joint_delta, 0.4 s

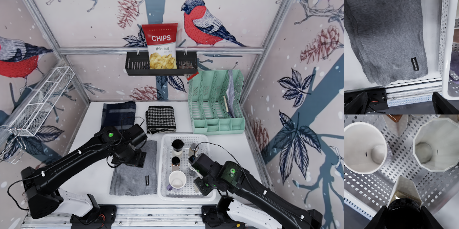R joints 52 47 50 -77 6 14, 102 -194 154, 22 17 -96, 61 -79 0, 43. L joints -48 83 82 -83 -3 -40, 176 115 200, 11 -4 -99, -14 -99 2, 85. Camera -121 -63 896, 63 0 -77, 0 -100 0

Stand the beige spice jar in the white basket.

R474543453578483457494 L504484485503507506501
